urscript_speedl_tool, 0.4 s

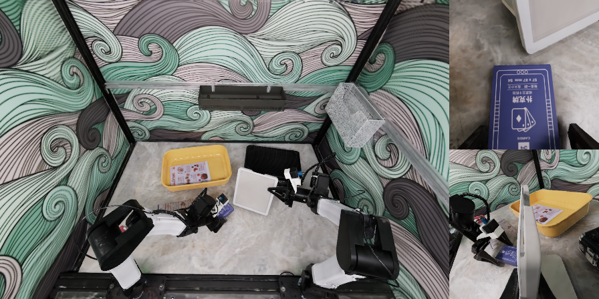R 199 685 398, -94 13 33, 35 30 89, 14. L -19 832 348, 50 75 43, 66 0 -75, 77. Camera 852, 1 74 67, 100 -1 0

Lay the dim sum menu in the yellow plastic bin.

speedl(in_tool([-0.013, 0.004, 0.002, 0.00, 0.00, -0.01]), a=5) # right
rq_move(255) # right
speedl(in_tool([0.016, 0.003, -0.045, 0.00, -0.01, 0.00]), a=5) # left
rq_move(38) # left
